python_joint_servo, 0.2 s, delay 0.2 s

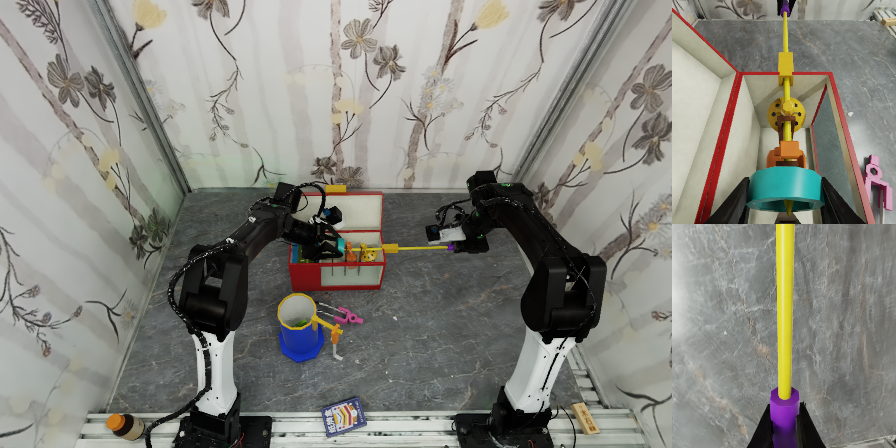R joints 2 112 100 -68 -6 -90, 415 -268 134, 16 12 -98, 99 3 16, 15. L joints -15 117 92 -40 55 61, 411 57 145, 1 -84 -54, -100 -2 0, 50. Camera -123 75 891, 63 -2 -77, -1 -100 1
right.servo_j([0.042, 1.960, 1.751, -1.186, -0.111, -1.562])
right.gripper.move(0.015)
left.servo_j([-0.255, 2.048, 1.606, -0.699, 0.953, 1.056])
left.gripper.move(0.050)

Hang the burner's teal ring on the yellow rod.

right.servo_j([0.062, 1.955, 1.741, -1.169, -0.114, -1.533])
right.gripper.move(0.001)
left.gripper.move(0.045)
